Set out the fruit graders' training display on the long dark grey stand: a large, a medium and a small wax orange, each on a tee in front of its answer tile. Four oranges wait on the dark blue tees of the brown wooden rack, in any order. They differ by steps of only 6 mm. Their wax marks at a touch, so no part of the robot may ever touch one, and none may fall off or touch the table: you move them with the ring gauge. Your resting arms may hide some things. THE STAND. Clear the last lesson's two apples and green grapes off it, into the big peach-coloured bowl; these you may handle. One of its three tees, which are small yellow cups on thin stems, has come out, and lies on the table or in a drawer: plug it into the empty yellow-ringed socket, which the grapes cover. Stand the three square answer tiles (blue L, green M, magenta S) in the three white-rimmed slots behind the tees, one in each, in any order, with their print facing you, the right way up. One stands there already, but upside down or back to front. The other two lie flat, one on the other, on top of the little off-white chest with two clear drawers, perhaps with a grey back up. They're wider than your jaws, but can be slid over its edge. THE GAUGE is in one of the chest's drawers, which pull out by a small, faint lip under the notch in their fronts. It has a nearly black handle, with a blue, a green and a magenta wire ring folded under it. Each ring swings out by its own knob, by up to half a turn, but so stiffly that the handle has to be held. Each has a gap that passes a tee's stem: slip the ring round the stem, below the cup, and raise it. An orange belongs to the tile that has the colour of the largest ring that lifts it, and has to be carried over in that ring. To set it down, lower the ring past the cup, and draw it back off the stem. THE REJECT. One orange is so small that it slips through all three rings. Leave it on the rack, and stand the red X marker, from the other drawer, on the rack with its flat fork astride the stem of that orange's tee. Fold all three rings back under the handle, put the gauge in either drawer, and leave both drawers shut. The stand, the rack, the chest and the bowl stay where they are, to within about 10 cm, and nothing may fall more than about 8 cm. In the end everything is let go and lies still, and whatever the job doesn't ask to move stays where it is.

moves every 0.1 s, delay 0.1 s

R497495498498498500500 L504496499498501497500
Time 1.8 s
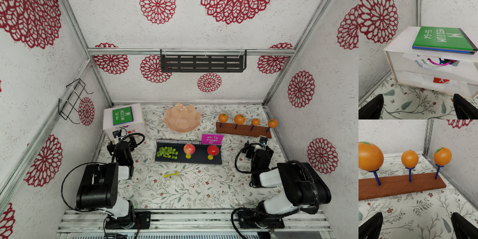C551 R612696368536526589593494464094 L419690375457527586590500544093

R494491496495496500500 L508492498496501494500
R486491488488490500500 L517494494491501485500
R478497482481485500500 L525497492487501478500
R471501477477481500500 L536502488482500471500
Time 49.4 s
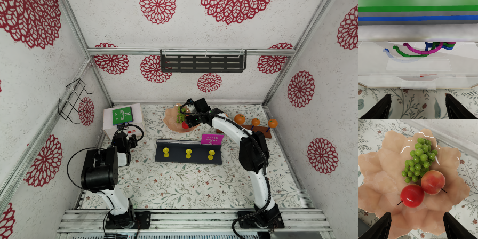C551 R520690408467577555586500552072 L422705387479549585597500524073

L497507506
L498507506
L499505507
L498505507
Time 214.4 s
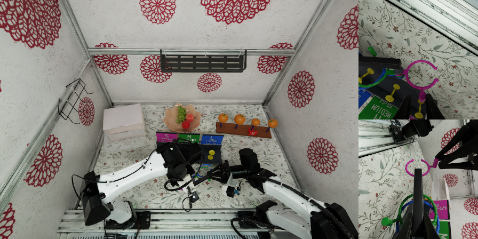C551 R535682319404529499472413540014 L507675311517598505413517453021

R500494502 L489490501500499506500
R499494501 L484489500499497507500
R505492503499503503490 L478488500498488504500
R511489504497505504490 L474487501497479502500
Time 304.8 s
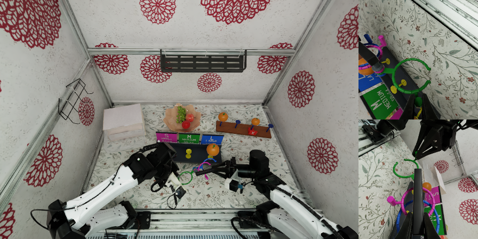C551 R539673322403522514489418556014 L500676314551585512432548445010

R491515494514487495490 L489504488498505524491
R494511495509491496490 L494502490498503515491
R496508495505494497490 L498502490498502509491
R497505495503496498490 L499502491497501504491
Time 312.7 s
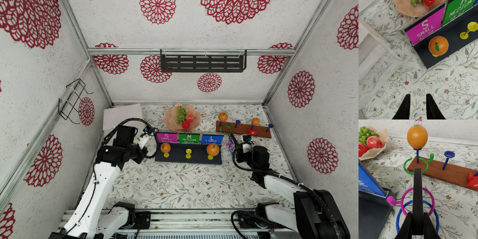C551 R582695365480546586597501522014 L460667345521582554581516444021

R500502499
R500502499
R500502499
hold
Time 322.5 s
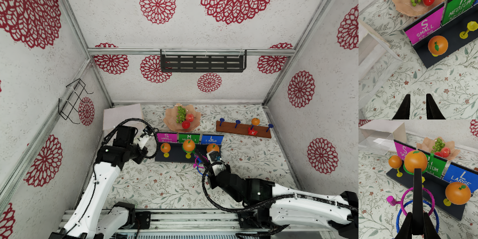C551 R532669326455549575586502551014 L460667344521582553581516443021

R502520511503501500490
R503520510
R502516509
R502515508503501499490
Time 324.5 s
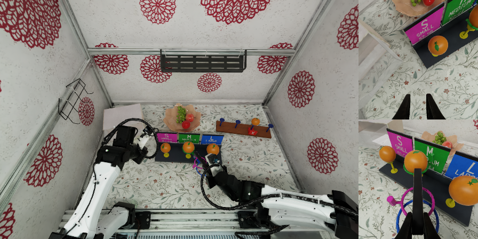C551 R532681330454547576586501551014 L460667344521582553581516443021

R502500502
hold
hold
hold
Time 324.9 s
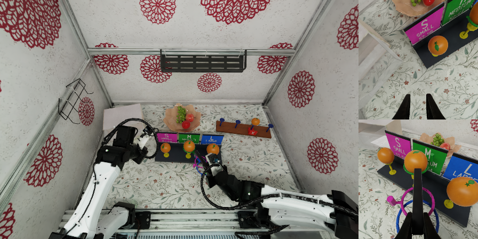C551 R532681331455546577587500550014 L460667344521582553581516443021

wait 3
R500502500
R500504500
R500506500
R499508500
R499509500
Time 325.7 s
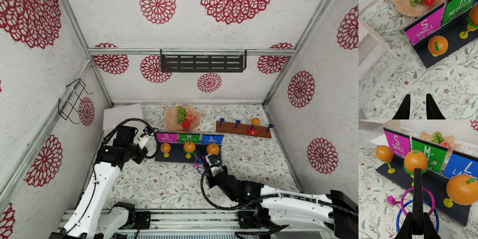C551 R533683331456547577587500550014 L460667344521582553581516443021

R498511500
R498511500
R497511501
R496510501500500503490
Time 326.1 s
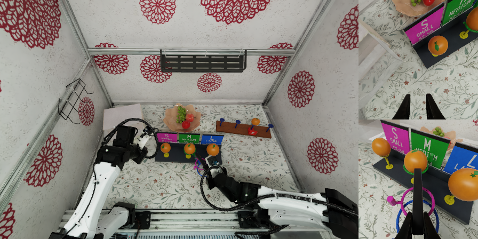C551 R533687331457547577587499550014 L460667344521582553581516443021

R497513500
R497515500
R498516500499500501490
R497514500498500501490
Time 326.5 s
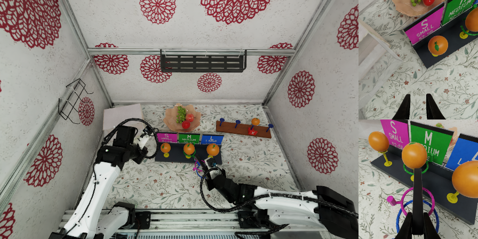C551 R533693331457547577587499549014 L460667344521582553581516443021

R497508500
R497506500498499501490
R498507499
R498507498
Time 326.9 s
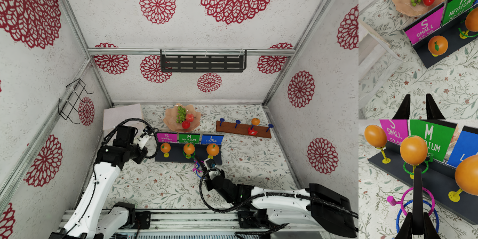C551 R533695331457548577587499549014 L460667344521582553581516443021

R497508494497497500490
R496507492497496500490
R496507490497495500490
R496507488496495500490
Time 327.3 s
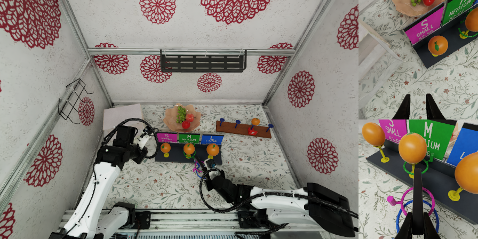C551 R533697332458548577587499549014 L460667344521582553581516443021

R495506489496495500490
R494504489497495500490
R495504489497495500490
R496503490497495500490
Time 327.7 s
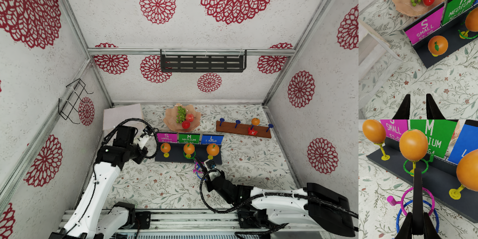C551 R533698331457549576587499550014 L460667344521582553581516443021

R496503491497496500490
R496503492497496500490
R496504492497496500490
R496504492497496500490
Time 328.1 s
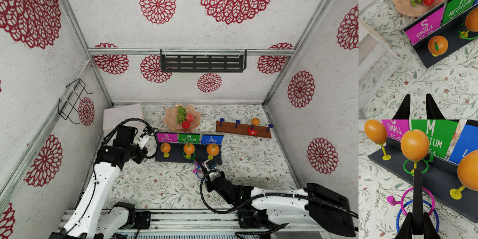C551 R533697330456549576586499550014 L460667344521582553581516443021

R497504493497497500490
R499503495498498499490
R500503497
hold
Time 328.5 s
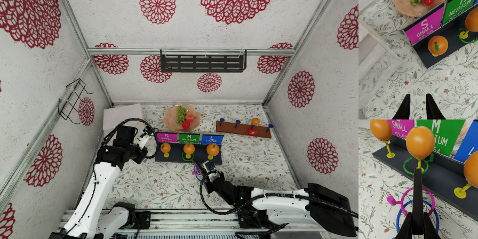C551 R532698329454550574585500553014 L460667344521582553581516443021

hold
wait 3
R501499500
R502499500
R506500499
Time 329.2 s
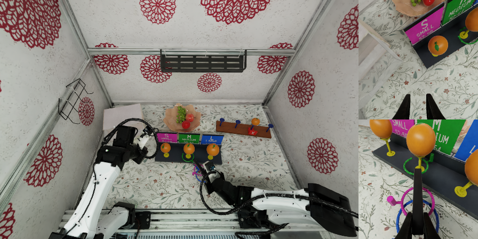C551 R532699328454551573585500553014 L460667344521582553581516443021

R509500498
R513501496
R514501495
R516502495
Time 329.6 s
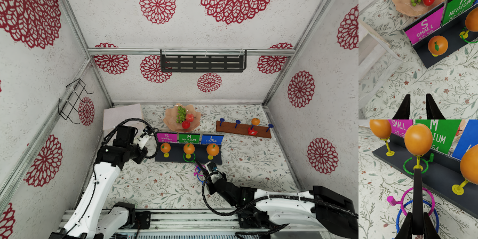C551 R535698327454550573585500553014 L460667344521582553581516443021

R517503495
R518504494
R518504494
R513505496
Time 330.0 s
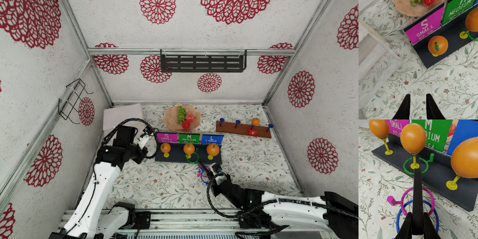C551 R539697326453549573585501553014 L460667344521582553581516443021

R512506496499500497490
R512506496498500497490
R513505496
R510504497
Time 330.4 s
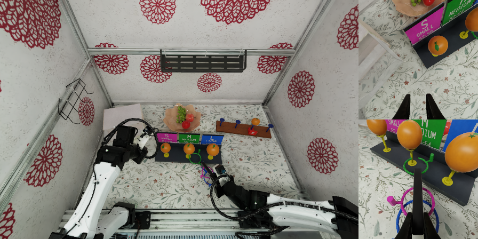C551 R543697324453549573584501553014 L460667344521582553581516443021

R510506497
R510506497499501497490
R510505498
R509504498
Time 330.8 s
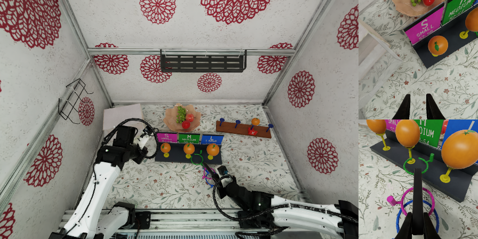C551 R545698323453550573584501554014 L460667344521582553581516443021

R508504499
R506504499
R504503500
R503503500
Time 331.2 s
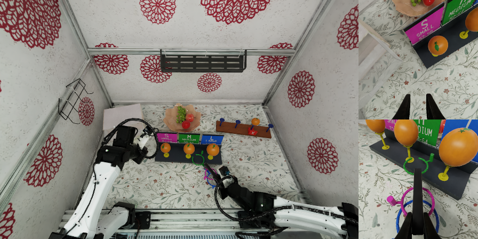C551 R547698322453550573584501554014 L460667344521582553581516443021

R503502501
R502502501
R502501501
R502501501
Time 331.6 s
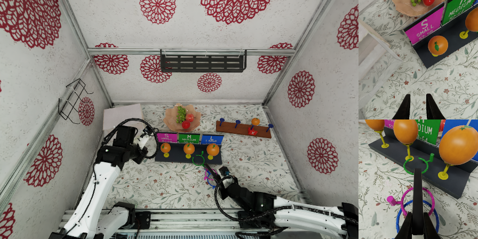C551 R547698322454551572584500554014 L460667344521582553581516443021

R501500501
hold
hold
hold
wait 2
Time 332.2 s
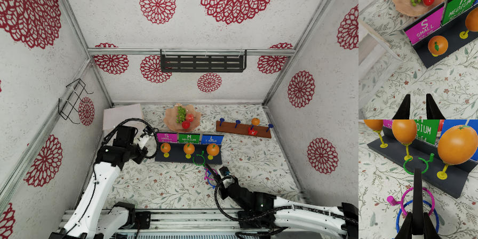C551 R547698322454551573585500553014 L460667344521582553581516443021

hold
R500496499500499501490
R500493498499498500490
R500486494498496499490
R499480490496494497490
R499474485495489495490 L502501499499503502500
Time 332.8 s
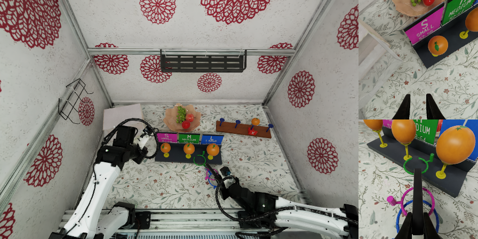C551 R548697322454551573585500553014 L460667344521582553581516443021

R500474481493485493490 L504501497499505503500
R498482477494476488490 L510502493499513506500
R496489475497469484490 L516502490498520510500
R491494478502460482490 L525502484499532514500
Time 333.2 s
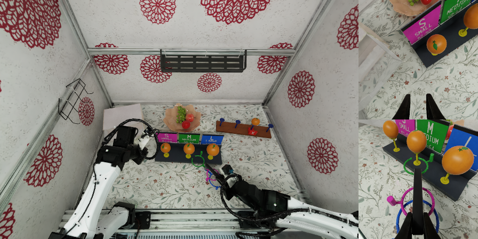C551 R547687318447554565577500563014 L461668344522583552577518439021

R485494478507453483490 L531501481499539517500
R482491481513449486490 L534499477500545519500
R478488481518445489490 L535498475501548519500
R477483484523444494490 L532498472502550519500
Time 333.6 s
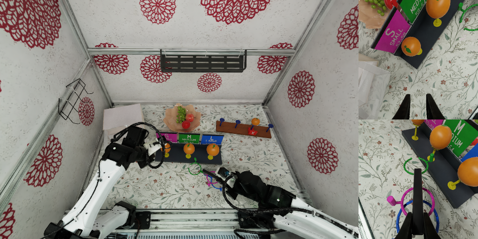C551 R547688316440562551556486582014 L470668339527586543550525417021

R477477487527444500490 L529499470502550519500
R475469491533446506490 L527499467502551519500
R473463494538447511490 L526499466503552518500
R472461496542449514490 L522499464503552518507
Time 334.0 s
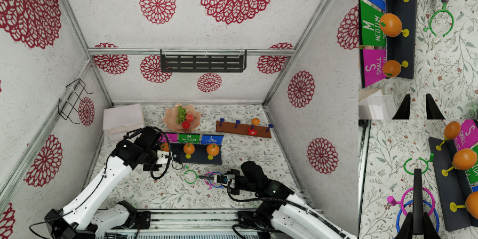C551 R545688316429562533515468594014 L482667330531590530499532405021

R474462499544451516490 L519499463503552517507
R477468500544455517490 L516498464504549515508
R480473500543459518490 L514499465504547514500
R484479498538465517490 L511499471503539511505
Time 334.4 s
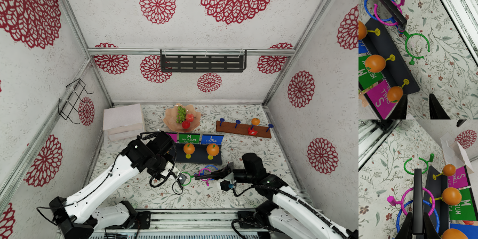C551 R539683319413546518481435573014 L491667318531594515442531425030

R489485496532471516490 L509498477503531509500
R493488495522478513490 L505502486502520507500
R496490494515484510490 L504505491501513505500
R498491493509488507490 L502510496500507504500
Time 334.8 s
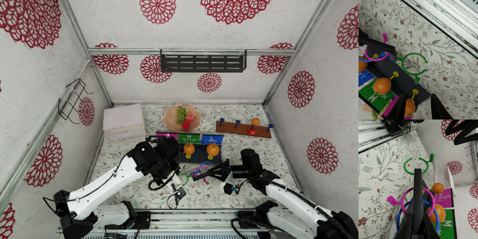C551 R536682321406534508474417549014 L495666311529595509421529447033

R499492492505491506490 L501514498500504504500
R500494492502493505490 L501516498499502504500
R500495492500494504490 L501515498499502504500
R500496492499494504490 L501510499499501503500
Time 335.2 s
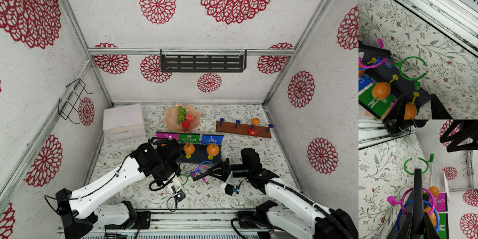C551 R536681321405531506474413542014 L496669311528596508418528450033

R500496492499494503490 L500508499500501503500
R500497493499495503490 L499506498500501503500
R500498494499496502490 L499506498499501503500
R500499496499497501490 L498505498499501503500
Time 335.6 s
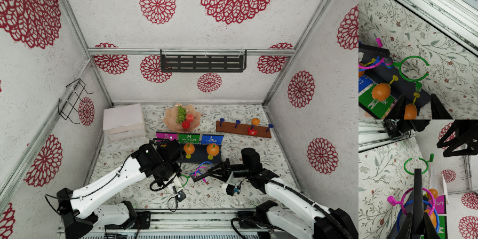C551 R536680320404529503475412541014 L496670311528596509418528450033

R500500497 L498505498499501503500
L498505498499501503500
L498504498
L498503498
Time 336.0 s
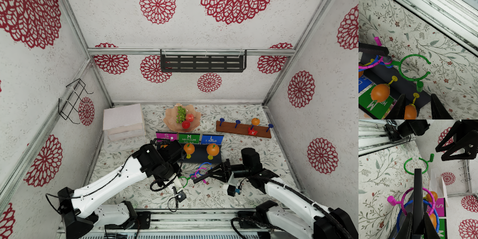C551 R536680319404528501475412541014 L496671311527596508418527450033

L498501499
L498501499
hold
R500499502
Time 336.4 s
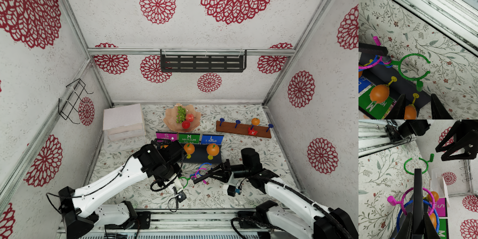C551 R536680319404529501474413542014 L496671310526596508417527451033

R500498502
R500498502
R500498502 L501502500
R500498502 L502503500
R500498502 L503508500
R500498502 L504510500500499499500
R500498501 L505509501
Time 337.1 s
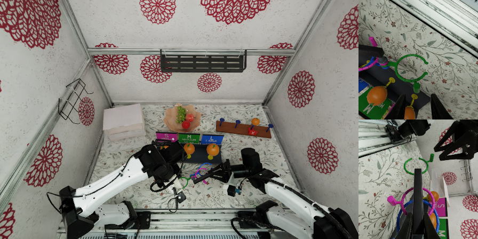C551 R536680319404529501474413542014 L496672310525597507417525451033

R500499501 L507506503502499497500
L508504503502499496500
L508505503502499497500
L507504502501498497500
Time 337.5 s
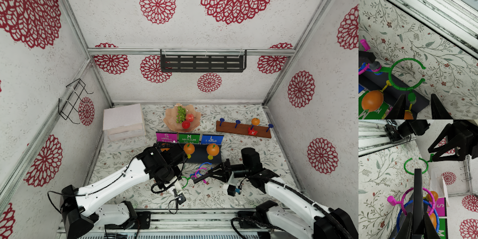C551 R536680319404529501474413541014 L496676309523597506416523451033

L507502502501498497500
L506503502501498497500
L506501502501498497500
L505500502501498497500
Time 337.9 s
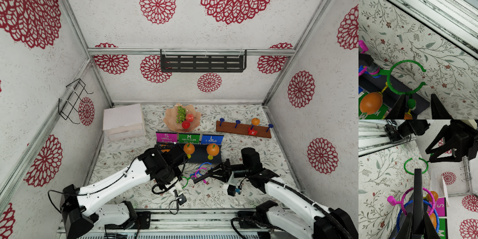C551 R536679319404529501474413541014 L496679309523597506416523451033

L505498503501499497500
L505497502501499497500
L505497502501499497500
L504497502501499497500
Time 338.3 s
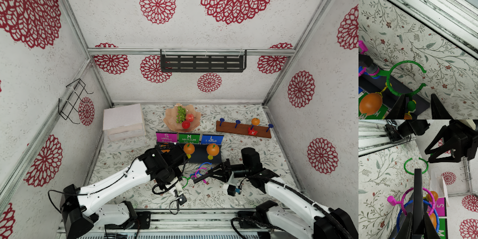C551 R536679319404529501474413541014 L497679310524597506416524451033

L504498502501499498466
L503498501501499498466
L501499500500499499485
L498500498499499500491
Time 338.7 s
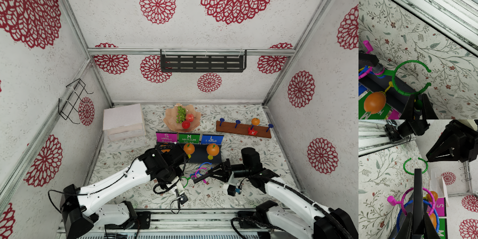C551 R536679319404528501474412541014 L498678310526596508417527451010

L498499499500499500491
L498500499500499500491
L498500499
L498499499
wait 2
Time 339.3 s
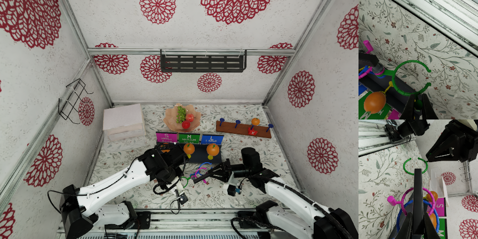C551 R536679319404528501474412541014 L498678310527596508417527451010

R501500501497503501490 L504497501500499496491
R502498502494505501490 L508496503500499491491
R505494503490509502490 L512494505500498483491
R507493504486512503490 L517493506499498476491
R511489506482516505490 L522489510498495468491
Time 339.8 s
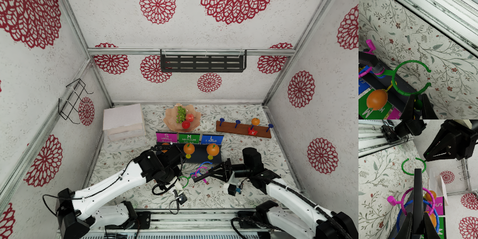C551 R536677319404527503477413544014 L498677310534594509421534449010

R513487508479519506490 L527485513498492463491
R515483509478521509490 L530481517498486459491
R515481510477523510490 L531477519497481458491
R516480511477523512490 L533473521497475458491
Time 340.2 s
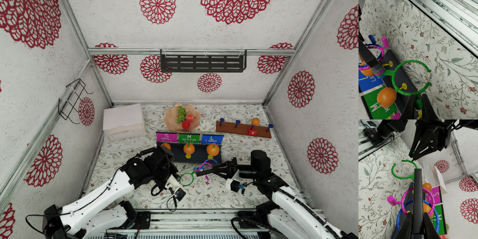C551 R540671321404522516492421560014 L503676312561578513442556440010

R516479512478524514490 L533469523496471459491
R516479513479523516490 L534466524496467460491
R516479514481523517490 L533463526496463462491
R516476516483523518490 L533459528497460463491
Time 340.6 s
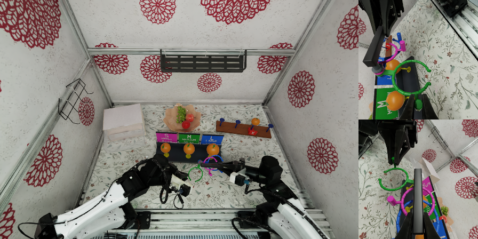C551 R545663322407514533516433573014 L512671313581553525479566428010

R516474516485522520490 L531457530498458464491
R516473517487523521490 L532454531500456465491
R517472519488523522490 L532452532501455465491
R517471519491523523490 L533452532503455468491
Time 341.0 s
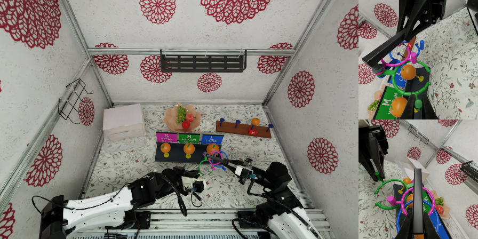C551 R548656324413505548539448576014 L524664315581532549520563425010

R517469519493522524490 L534452531505457471491
R515470516497519522490 L532457529508461476491
R512472512499515520490 L528464525509465480491
R509476509501512516490 L523470521508472485491
